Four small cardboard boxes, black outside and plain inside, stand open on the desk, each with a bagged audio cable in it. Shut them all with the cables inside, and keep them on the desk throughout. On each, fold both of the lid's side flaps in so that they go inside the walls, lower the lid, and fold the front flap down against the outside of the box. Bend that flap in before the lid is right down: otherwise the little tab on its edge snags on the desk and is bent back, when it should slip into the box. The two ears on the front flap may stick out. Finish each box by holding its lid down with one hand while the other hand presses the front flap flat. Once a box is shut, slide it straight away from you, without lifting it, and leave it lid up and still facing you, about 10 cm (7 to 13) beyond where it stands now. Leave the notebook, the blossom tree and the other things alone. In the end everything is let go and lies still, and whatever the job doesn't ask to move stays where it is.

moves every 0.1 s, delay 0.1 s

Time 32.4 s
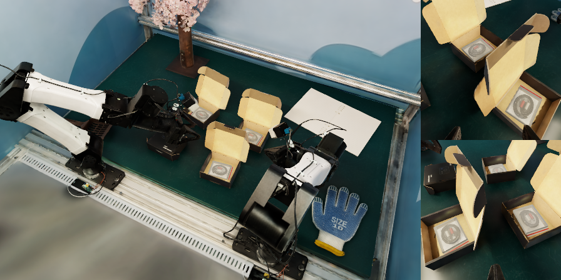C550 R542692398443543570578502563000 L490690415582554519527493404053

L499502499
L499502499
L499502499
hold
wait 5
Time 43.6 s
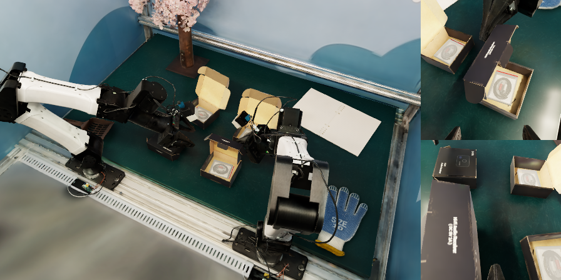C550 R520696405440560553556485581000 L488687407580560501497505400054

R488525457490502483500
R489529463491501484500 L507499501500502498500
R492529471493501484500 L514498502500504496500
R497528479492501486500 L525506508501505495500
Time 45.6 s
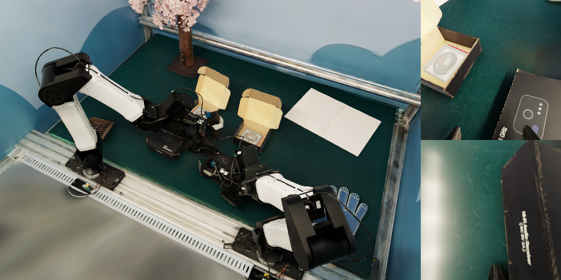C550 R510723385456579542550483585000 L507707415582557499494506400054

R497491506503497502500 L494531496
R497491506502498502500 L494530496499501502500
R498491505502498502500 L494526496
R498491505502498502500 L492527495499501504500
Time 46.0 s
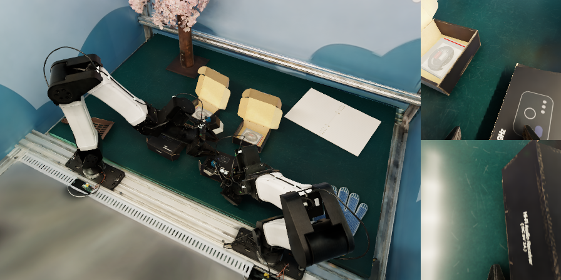C550 R510723385455579542549483585000 L508711416583555499495506400054

R497492505502498502500 L490526494499501505500
R497491506502497502500 L486526494498501508500
R497492507502497502500 L483526493498501510500
R498493507502498502500 L484523493498501510500
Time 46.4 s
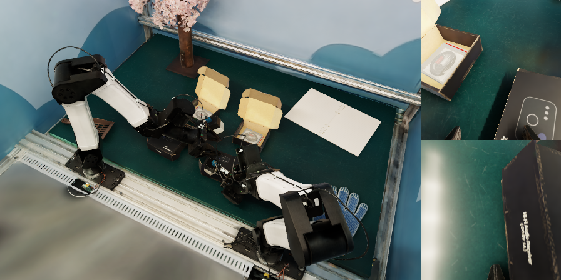C550 R510722385455579541548484586000 L508711416585553500495507400054

R499494508503499501500 L485520493498502509500
R500494509503500501500 L486517493498502509500
R499493509503500501500 L486518493498502508500
R499493509503500501500 L487518493498502508500
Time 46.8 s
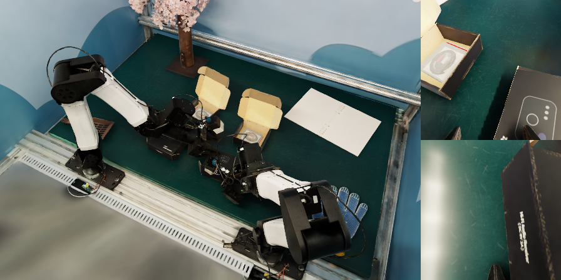C550 R511723386454580540548485586000 L508711416584554500495507400054

R498493508504500501500 L488518493498502507500
R498493508504500501500 L488518493498502507500
R498493508504500501500 L488517493498502507500
R498493508504500501500 L488517493498502507500
R498493508504500501500 L488517493498502507500
R498493508504500501500 L489517493498502507500
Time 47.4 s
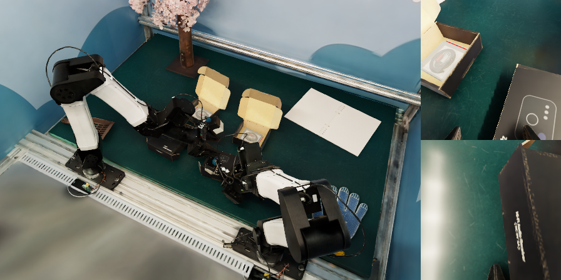C550 R510722386454580540548485586000 L508711416584555500495507400054

R498493507503500501500 L489517494498502507500
R498494507503500501500 L489516494498502506500
R498494507503500501500 L490515494498502506500
R499495506503500501500 L491515494498502506500
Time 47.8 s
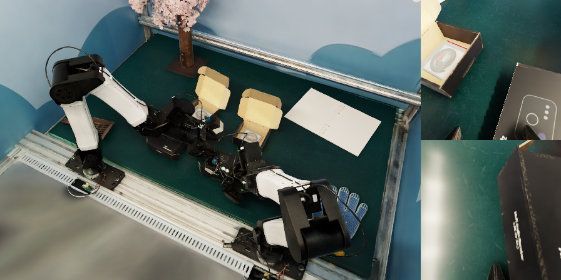C550 R510722386454580540548485586000 L507711416584555500495507400054

R499495506503500501500 L491515493498502506500
R499496505 L491515493498502506500
R498496505 L491515493498502506500
R498496505 L491515493498502506500
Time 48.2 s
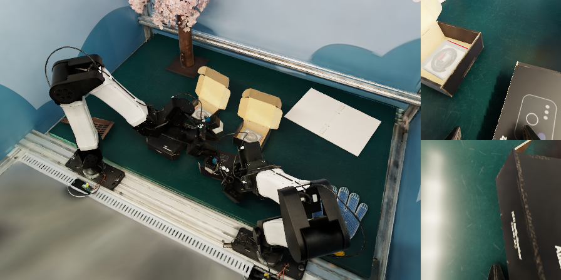C550 R510722386454579540548484586000 L507711416584555500496507400054

R497497500503499500500 L491515493498502506500
R495497496503498500500 L491515493498502506500
R495498494504498499500 L492515493498502506500
R495499492503498499500 L492516493498502506500
R496502490502498499500 L492517492498503506500
R498506487 L492518491498503506500
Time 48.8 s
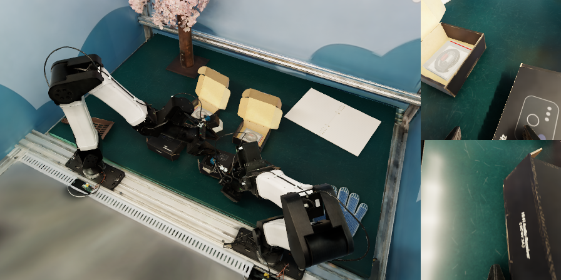C550 R508719386452577542545481587000 L507710417584554501497508400054

R499508485500499498500 L492518490498503506500
R501510486 L492519490498503507500
R503512487498501498500 L491520490497503507500
R504514487496501498500 L492521492498503507500
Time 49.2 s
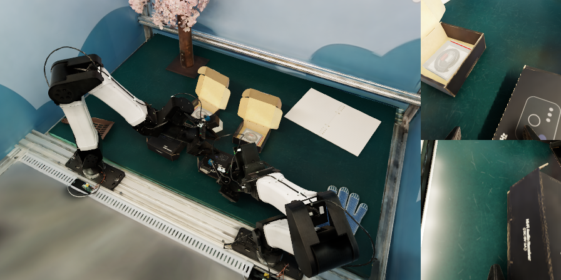C550 R506717386450575544543477587000 L507710417584554501496507400054

R506515487496502497500 L493520492498503506500
R506518485494502497500 L494516494498502505500
R509525478490502495500 L497510496499502503500
R510526478489502495500 L497510496499502503500
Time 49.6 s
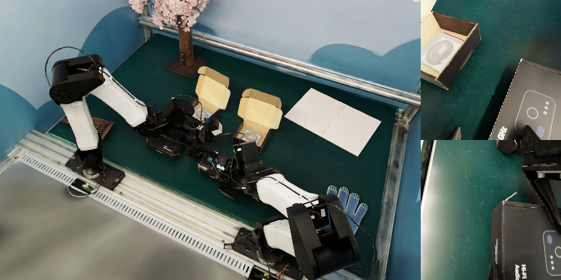C550 R505715388449571548544473586000 L506713416582557499495506400054

R509523480490501495500 L497510496499502503500
R507516485492501496500 L497510496499502503500
R504510489494500498500 L497510497499501503500
R502507493496500499500 L497510497499501503500
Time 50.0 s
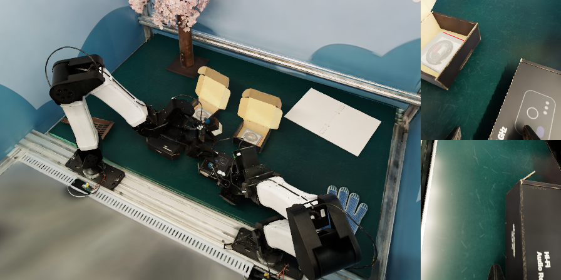C550 R507720384452576544544478587000 L506713416582557499495506400054

R501504496 L497510497499501503500
R500501498 L497510497499501503500
L497510497499501503500
L497510497499501503500
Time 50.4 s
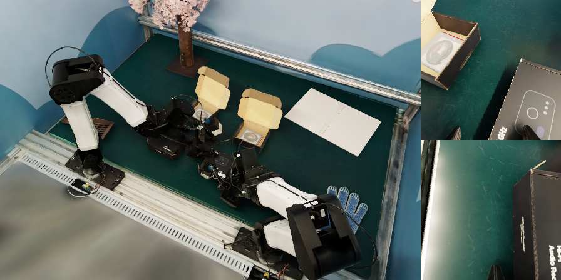C550 R508721383453577542544479587000 L506713416582557499495506400054

L497510497499501503500
L497510497499501503500
R499498507501502501500 L497510497499501503500
R498496512501505501500 L497510497499501503500
R498496512501505501500 L497510497499501503500
R497494516502505501500 L497510497499501503500
